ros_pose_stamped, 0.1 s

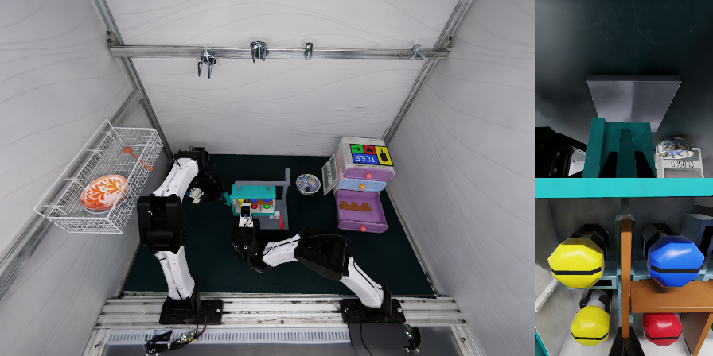R 335 129 120, 100 -1 -5, -1 -100 -1, 3. L 367 228 145, 0 -42 -91, 100 0 0, 10. Camera -125 64 865, 64 -2 -76, -1 -100 1
right_pose: {position: {x: 0.3354, y: 0.1285, z: 0.1201}, orientation: {x: -0.725, y: 0.007, z: -0.688, w: 0.002}}
right_gripper: {position: 0.0032}
left_pose: {position: {x: 0.3669, y: 0.2279, z: 0.1446}, orientation: {x: 0.691, y: 0.689, z: -0.154, w: 0.153}}
left_gripper: {position: 0.0101}

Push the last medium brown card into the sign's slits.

right_pose: {position: {x: 0.3395, y: 0.1291, z: 0.1183}, orientation: {x: -0.727, y: 0.001, z: -0.687, w: 0.003}}
right_gripper: {position: 0.0000}
left_gripper: {position: 0.0000}
